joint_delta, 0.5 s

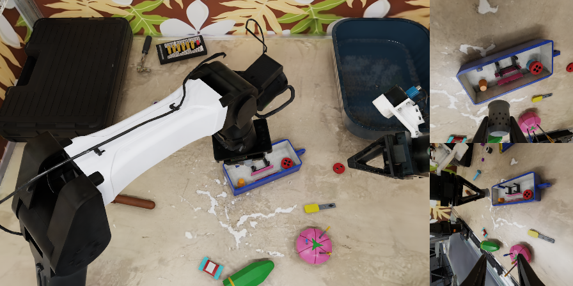R joints -5 81 64 -67 -49 -15, 260 -199 183, 12 75 -65, 26 -66 -71, 35. L joints -44 117 103 -65 7 -52, 301 -11 113, 3 -20 -98, 13 -97 20, 23. Camera 18 24 703, 47 5 -88, 3 -100 -4

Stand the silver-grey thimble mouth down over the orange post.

R500501500500500500499 L525646661317560421493
